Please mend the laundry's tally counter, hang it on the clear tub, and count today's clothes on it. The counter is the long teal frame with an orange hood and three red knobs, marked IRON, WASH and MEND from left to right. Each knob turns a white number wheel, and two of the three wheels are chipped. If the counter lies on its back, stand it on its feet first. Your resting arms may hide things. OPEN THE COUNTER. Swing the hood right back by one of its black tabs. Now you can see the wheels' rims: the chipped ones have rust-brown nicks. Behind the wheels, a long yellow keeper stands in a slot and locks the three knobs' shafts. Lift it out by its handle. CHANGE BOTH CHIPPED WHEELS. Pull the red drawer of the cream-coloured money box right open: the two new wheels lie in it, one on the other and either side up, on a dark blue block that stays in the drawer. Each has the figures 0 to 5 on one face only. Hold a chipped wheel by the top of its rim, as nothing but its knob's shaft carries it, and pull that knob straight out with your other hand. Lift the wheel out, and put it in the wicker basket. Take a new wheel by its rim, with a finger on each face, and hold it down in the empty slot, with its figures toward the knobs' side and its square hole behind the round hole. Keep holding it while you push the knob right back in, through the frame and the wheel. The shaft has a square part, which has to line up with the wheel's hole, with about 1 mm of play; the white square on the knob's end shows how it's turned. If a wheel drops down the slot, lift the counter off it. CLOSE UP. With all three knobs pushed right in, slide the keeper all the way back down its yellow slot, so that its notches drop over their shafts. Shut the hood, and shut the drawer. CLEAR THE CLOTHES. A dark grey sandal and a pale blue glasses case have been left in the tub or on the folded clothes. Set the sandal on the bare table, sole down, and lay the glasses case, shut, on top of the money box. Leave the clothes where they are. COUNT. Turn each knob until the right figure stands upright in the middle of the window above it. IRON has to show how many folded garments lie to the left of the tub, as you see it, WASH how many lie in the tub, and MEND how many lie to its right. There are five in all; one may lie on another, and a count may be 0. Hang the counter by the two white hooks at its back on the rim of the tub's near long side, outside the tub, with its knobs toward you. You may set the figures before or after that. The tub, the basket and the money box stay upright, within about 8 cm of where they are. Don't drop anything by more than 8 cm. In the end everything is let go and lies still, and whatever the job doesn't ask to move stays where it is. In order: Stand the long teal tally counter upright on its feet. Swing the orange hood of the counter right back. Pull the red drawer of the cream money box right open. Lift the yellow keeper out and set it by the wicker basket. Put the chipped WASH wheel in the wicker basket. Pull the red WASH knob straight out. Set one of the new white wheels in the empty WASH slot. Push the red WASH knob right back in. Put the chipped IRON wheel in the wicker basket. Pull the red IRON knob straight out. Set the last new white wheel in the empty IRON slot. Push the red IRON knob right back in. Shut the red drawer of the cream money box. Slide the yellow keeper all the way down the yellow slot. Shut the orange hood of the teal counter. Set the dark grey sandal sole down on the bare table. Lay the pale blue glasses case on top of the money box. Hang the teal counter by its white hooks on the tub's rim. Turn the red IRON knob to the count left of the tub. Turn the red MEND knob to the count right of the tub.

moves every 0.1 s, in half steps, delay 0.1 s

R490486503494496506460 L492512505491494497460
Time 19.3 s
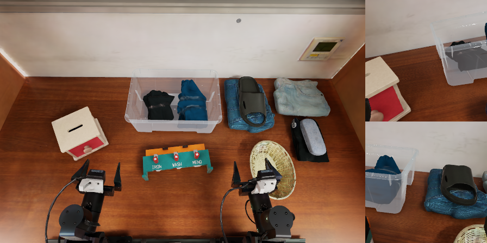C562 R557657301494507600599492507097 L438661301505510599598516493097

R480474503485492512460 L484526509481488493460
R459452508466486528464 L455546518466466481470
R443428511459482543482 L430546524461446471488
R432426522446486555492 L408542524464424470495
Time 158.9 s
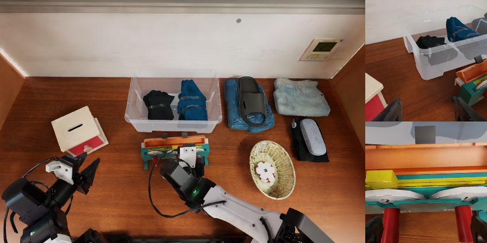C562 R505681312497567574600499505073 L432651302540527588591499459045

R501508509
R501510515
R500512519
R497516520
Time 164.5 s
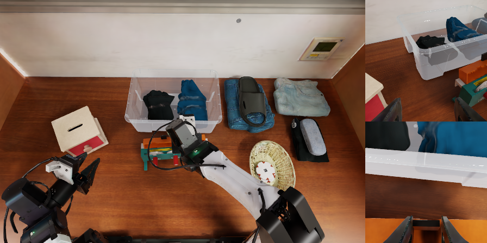C562 R504674331492570571600501509022 L432651302540527588591499459045

R515518459555506494490
R512520462555504494490
R508506471550506497490
R505492481545506499490
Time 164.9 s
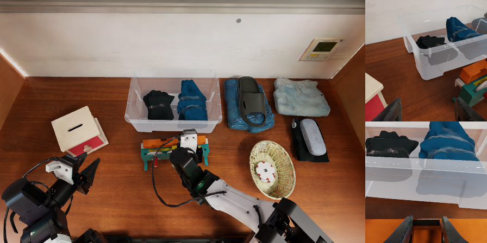C562 R505672327492537592600501508022 L432651302540527588591499459045

R504496489526506499490
R503498492511504498490
R501488498508504501514
R500480500509504503513
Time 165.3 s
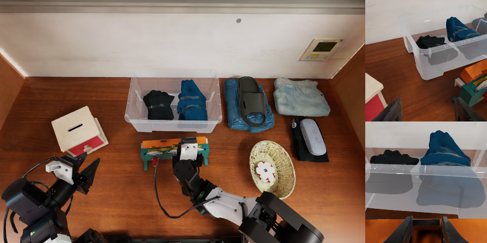C562 R505671326492527596600501508025 L432651302540527588591499459045

R497458508498504506508
R495438513487504506500
R487408525474504512500
R481398534465504519500
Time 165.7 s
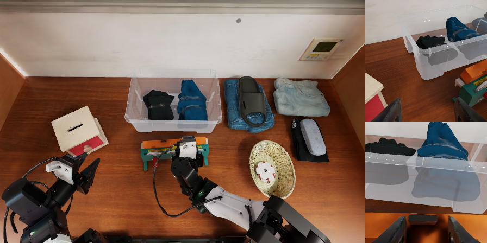C562 R506671326497546589599491508034 L432651302540527588591499459045

R476404544453506524500
R473420550442508526500
R472446549432508522466
R466476541427504520466
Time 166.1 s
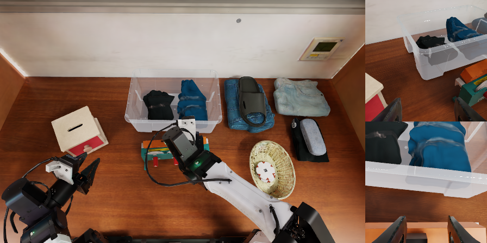C562 R507664331503574567599491505011 L432651302540527588591499459045

R463490527427502518489
R463492521430500517500
R467500509440500514500
R474510501448500513500
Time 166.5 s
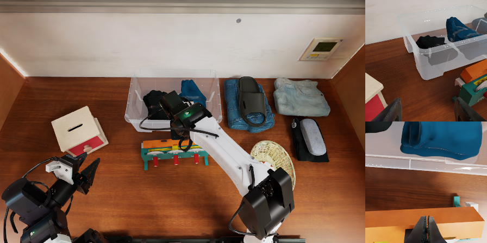C562 R506668332506597522600493506000 L432651302540527588591499459045

R475520497470498513500
R478528501489498513500
R483512500498498510500
R492502497
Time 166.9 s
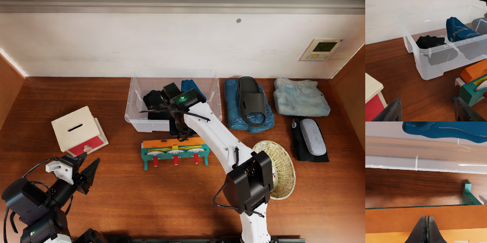C562 R505673331503599512600496506000 L432651302540527588591499459045

R497492484
R498492470
R500482458
R499470449505498504500
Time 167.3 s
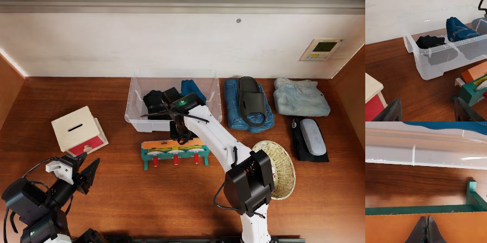C562 R506676329503599511600497506000 L432651302540527588591499459045

R496476441
R493484442
R493492449
R492500450
